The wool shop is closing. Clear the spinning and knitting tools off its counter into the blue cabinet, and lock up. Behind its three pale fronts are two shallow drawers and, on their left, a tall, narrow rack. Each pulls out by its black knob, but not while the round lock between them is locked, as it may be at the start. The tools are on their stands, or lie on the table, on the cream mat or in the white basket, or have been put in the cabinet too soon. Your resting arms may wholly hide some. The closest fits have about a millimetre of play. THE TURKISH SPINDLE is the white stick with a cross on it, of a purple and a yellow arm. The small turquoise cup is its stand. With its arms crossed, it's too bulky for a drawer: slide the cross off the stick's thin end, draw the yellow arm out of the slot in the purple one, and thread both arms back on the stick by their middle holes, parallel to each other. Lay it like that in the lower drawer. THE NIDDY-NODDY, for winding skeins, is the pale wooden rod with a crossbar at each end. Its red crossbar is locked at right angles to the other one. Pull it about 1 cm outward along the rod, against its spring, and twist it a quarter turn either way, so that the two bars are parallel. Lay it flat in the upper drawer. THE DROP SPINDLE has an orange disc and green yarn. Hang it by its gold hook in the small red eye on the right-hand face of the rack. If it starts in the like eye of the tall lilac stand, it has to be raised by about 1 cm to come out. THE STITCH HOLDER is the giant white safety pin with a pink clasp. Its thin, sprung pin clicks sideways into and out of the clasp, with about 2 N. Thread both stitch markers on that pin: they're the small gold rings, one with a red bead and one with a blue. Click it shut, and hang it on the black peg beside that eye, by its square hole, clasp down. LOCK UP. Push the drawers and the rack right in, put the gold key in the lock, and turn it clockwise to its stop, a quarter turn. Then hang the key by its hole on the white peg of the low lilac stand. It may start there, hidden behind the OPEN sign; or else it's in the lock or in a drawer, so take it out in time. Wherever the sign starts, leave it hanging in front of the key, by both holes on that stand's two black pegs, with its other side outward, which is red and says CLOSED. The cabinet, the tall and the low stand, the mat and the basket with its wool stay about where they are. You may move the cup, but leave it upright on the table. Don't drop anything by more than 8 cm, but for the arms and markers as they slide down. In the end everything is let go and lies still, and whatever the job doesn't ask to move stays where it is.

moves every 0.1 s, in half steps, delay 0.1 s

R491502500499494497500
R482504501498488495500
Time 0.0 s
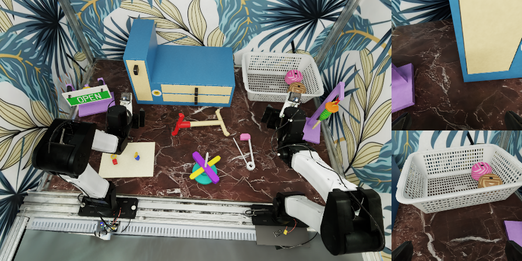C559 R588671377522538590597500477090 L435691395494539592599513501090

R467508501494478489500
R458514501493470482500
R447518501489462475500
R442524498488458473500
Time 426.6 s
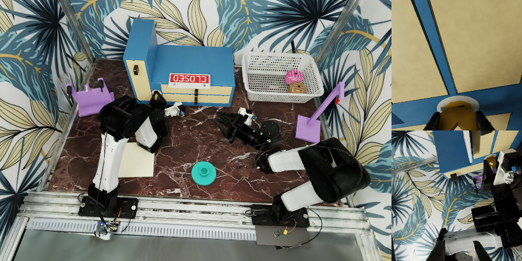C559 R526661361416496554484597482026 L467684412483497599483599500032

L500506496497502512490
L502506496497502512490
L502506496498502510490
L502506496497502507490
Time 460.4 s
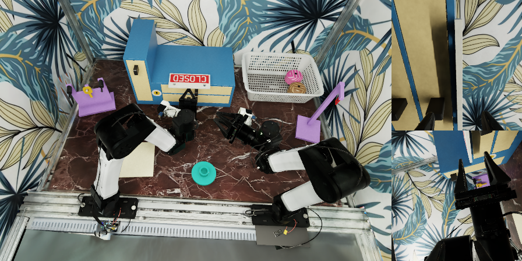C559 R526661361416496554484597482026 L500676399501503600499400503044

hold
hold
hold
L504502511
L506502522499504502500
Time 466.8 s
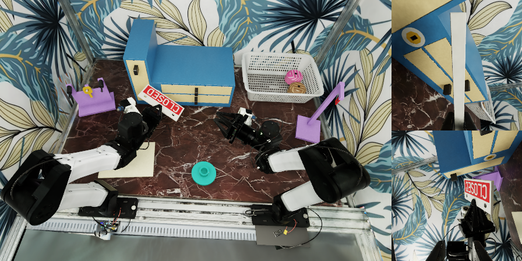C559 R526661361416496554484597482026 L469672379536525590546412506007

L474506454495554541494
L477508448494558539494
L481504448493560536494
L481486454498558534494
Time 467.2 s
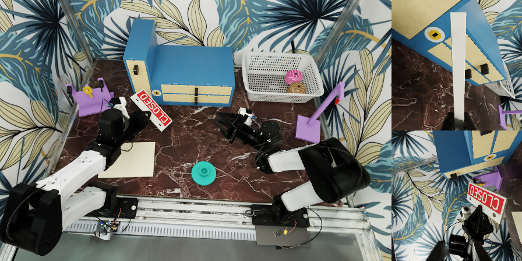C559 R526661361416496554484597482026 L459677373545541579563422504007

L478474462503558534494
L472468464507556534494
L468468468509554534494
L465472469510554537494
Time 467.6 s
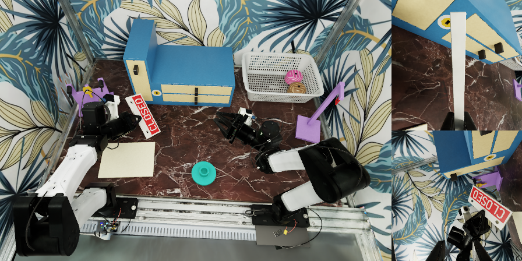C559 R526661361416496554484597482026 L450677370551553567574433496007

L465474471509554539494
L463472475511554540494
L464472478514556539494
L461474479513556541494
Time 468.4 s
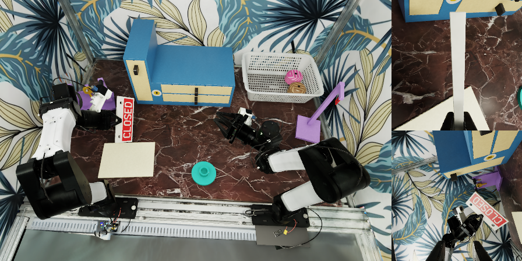C559 R526661361416496554484597482026 L434674367551574544585463463007

L443488490508550547494
L440488491506550546494
L440488493506548546494
L438488497504548545494
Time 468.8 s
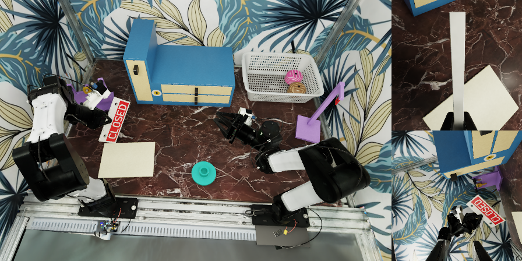C559 R526661361416496554484597482026 L425673367543584534581480445007

L437490499502546545494
L436490502501546546494
L435490504501544546494
L435488509500544546494
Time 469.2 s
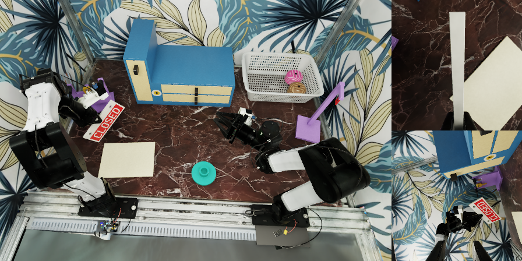C559 R526661361416496554484597482026 L416673368531592525571496430007

L434488510499542543494
L435488518499542543494
L438488521497542542494
L444486537497542542494
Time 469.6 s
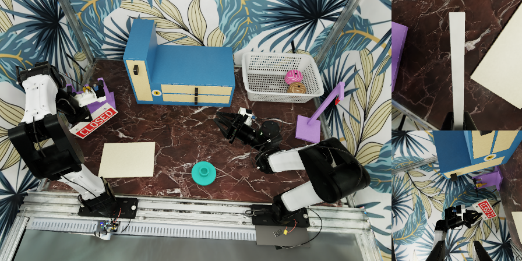C559 R526661361416496554484597482026 L408674370516597518557506418007

L449486552499542543494
L464486572500538535494
L473486580502532529494
L480484576504524521494
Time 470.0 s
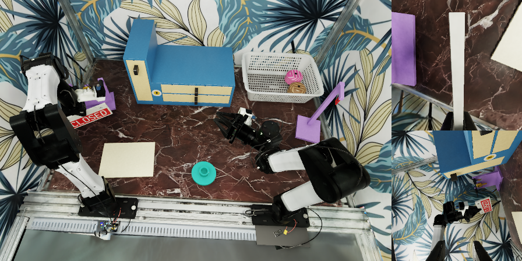C559 R526661361416496554484597482026 L402674379502599513540511409007

L486486566504518517494
L488486556505512513494
L493486550505510509494
L495488541504508506494
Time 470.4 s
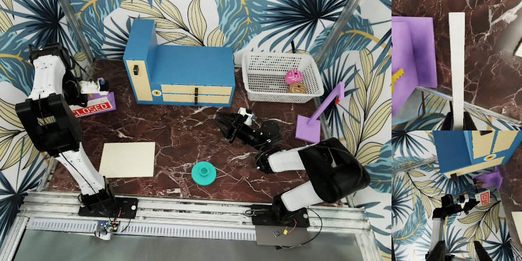C559 R526661361416496554484597482026 L401675388497599513533514407007

L497486531505506504494
L498488525503506503494
L498488523503506503494
L497490527503504503494
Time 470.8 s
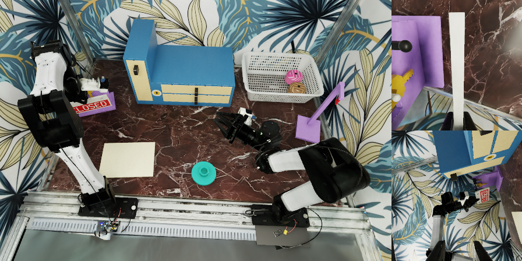C559 R526661361416496554484597482026 L400675391496599513532514406007

L499492528504504502494
L499490526504504502494
L500490524504504502494
L500488520505504502494
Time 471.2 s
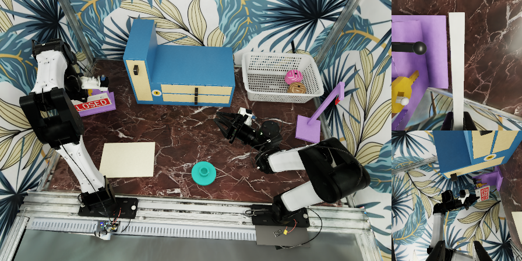C559 R526661361416496554484597482026 L399676394496599513532514406007

L502486514504504502494
L503486512504504502494
L503486512504504502494
L503486512504504502494
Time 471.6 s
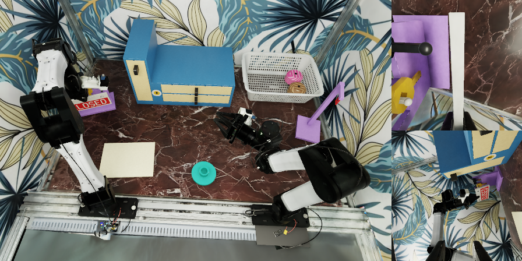C559 R526661361416496554484597482026 L399676394496599513532514406007

L503486512504504502494
L502488510
L502494505
hold
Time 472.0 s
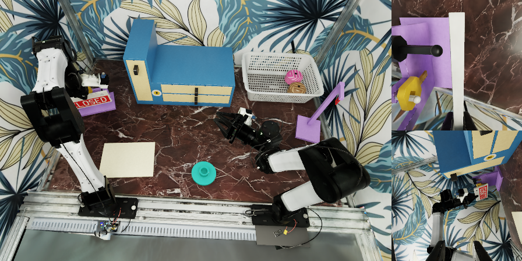C559 R526661361416496554484597482026 L399674396495599515531516406007

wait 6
L499500502503500499494
L500500504
L499500506
L500500511504500500494
L498500514506500501494
L496500518508500501494
L496498520510500502494
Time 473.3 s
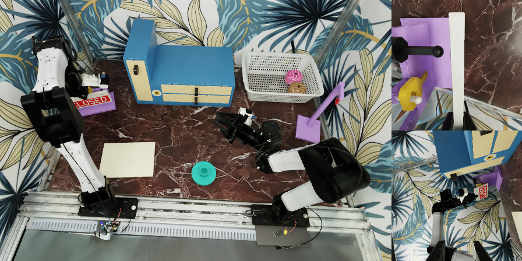C559 R526661361416496554484597482026 L399674396495599516530516406007

L496498520510500502494
L496498520510500502494
L496498520510500502494
L495498517510500502494
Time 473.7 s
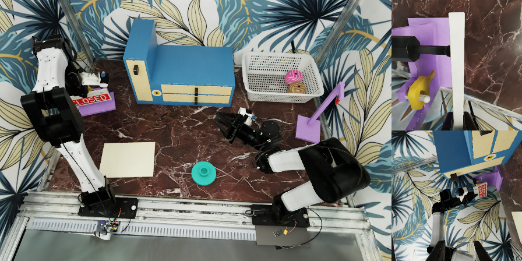C559 R526661361416496554484597482026 L399674399494598519530520407007

L495498517510500502494
L495498515508500501494
L496500514508500501494
L498500510506500501494
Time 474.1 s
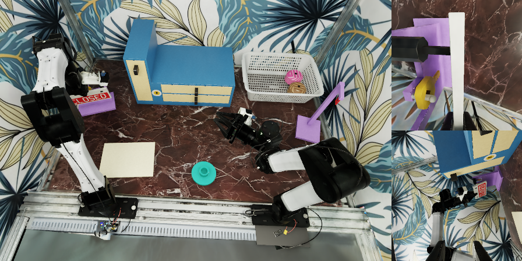C559 R526661361416496554484597482026 L399673400494598520529521407007

L498500510
L500500511
L498500510
L498500510
L499500506
hold
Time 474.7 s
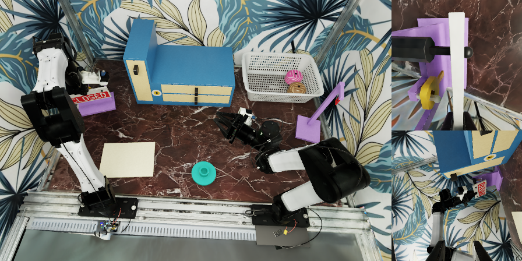C559 R526661361416496554484597482026 L398673401493597523529524407007

L503500497
L505500493
L505498493
L504498495
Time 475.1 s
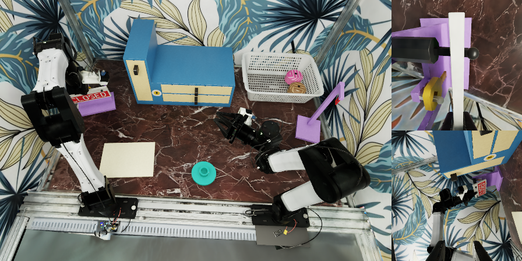C559 R526661361416496554484597482026 L398674402493597523529524407007

L502496495
L502496496
L503496497
L503496499
L502498495496500498494
L502498490491500496494
L502500496488500497494
L497500507488500497494
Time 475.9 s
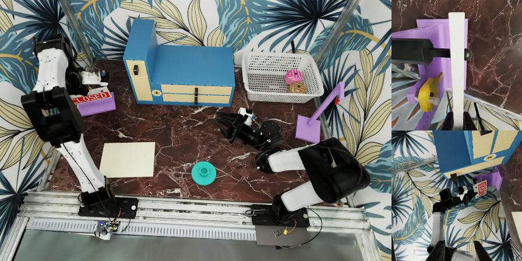C559 R526661361416496554484597482026 L399673400494598521529522407007

L495506517488500497494
L491508520490500498494
L493510516494500499494
L496510509
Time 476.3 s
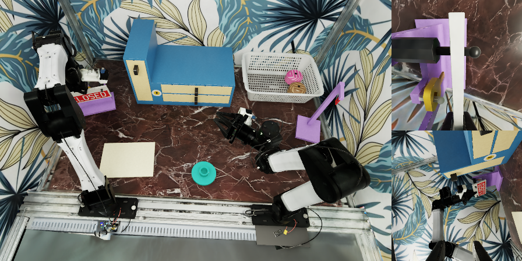C559 R526661361416496554484597482026 L398673403495598517529518406007

L497510503
L497510503
L497510501494500499518
L498512499494500499518
L497504501496500498515
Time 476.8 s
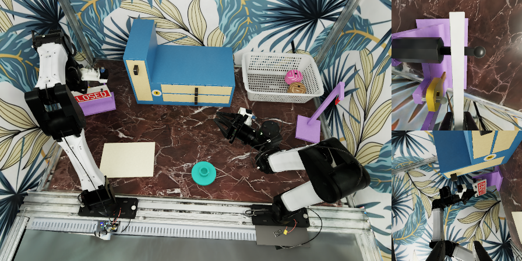C559 R526661361416496554484597482026 L398673403495599516529517406023

L498496499
L498476504504500502500
L499460506509500504500
L501450498517500505500
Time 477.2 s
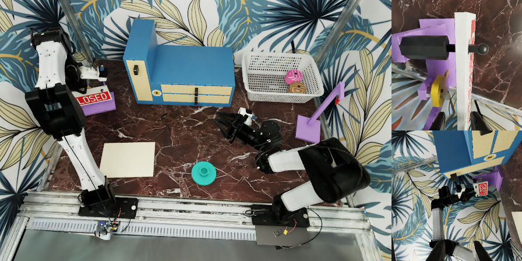C559 R526661361416496554484597482026 L397671404495598518529518406024

L501436492523500508500
L503432488525500509500
L504436491525500509500
L501460498519500506500
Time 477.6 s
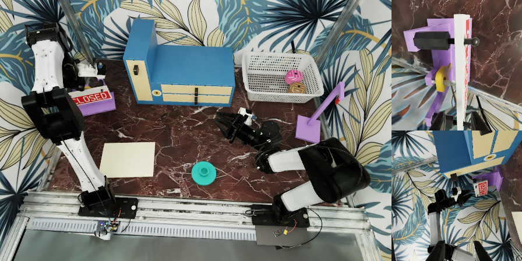C559 R526661361416496554484597482026 L398662401492596526529527408024

L499484502511500505500
L498494505507500503500
L498494505505500502500
L496492505
